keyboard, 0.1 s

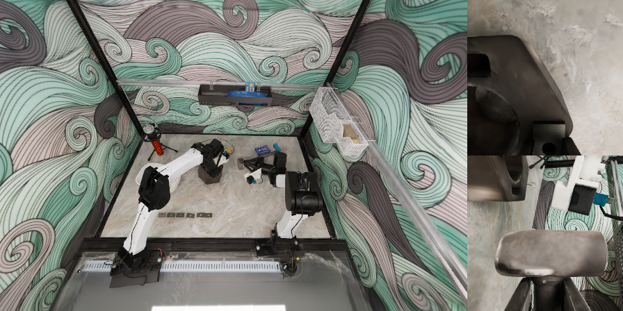R 90 728 541, -87 19 45, -14 -98 16, 20. L -81 798 516, 15 98 16, 67 1 -74, 22. Camera 882, 2 77 63, 100 -3 0

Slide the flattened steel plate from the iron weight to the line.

R> x20 L> d2 f1 s13 e3 x11
